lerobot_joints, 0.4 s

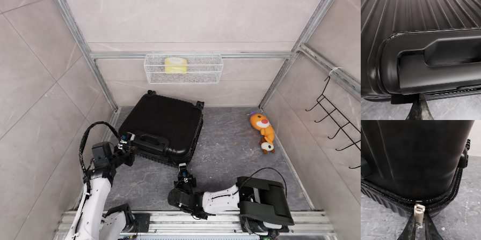R joints 80 113 48 24 67 35, 217 54 90, 96 14 -26, 15 -99 5, 14. L joints 16 54 32 -19 33 26, 293 292 172, 76 -36 -55, -42 -91 1, 0. Camera -48 63 802, 64 0 -77, 0 -100 0
{"right_j1.pos": 80.4, "right_j2.pos": 113.0, "right_j3.pos": 48.4, "right_j4.pos": 24.5, "right_j5.pos": 67.0, "right_j6.pos": 35.1, "right_grip.pos": 14, "left_j1.pos": 16.2, "left_j2.pos": 53.9, "left_j3.pos": 32.2, "left_j4.pos": -19.1, "left_j5.pos": 33.5, "left_j6.pos": 25.6, "left_grip.pos": 0}

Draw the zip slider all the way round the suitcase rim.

{"right_j1.pos": 76.1, "right_j2.pos": 108.7, "right_j3.pos": 35.8, "right_j4.pos": 50.7, "right_j5.pos": 52.5, "right_j6.pos": 17.5, "right_grip.pos": 14, "left_j1.pos": 16.2, "left_j2.pos": 53.9, "left_j3.pos": 32.2, "left_j4.pos": -19.1, "left_j5.pos": 33.5, "left_j6.pos": 25.6, "left_grip.pos": 0}
